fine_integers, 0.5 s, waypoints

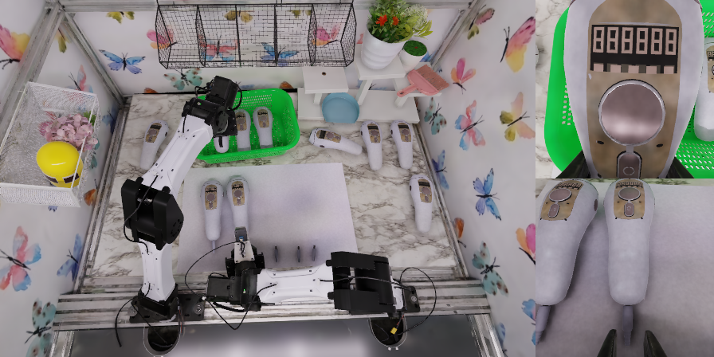R 154 90 52, 78 10 -61, 11 -99 -1, 20. L 489 157 178, 51 9 -85, 14 -99 -2, 52. Camera -39 40 894, 44 -3 -90, -3 -100 2
15394,8991,5219,-27647,-1504,-13510,2014,48907,15716,17776,-29640,-1941,-8304,5179

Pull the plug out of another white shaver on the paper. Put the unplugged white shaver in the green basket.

16159,9029,4524,-27660,-1754,-14093,2056,53722,17258,15549,-30020,-1815,-8807,1134
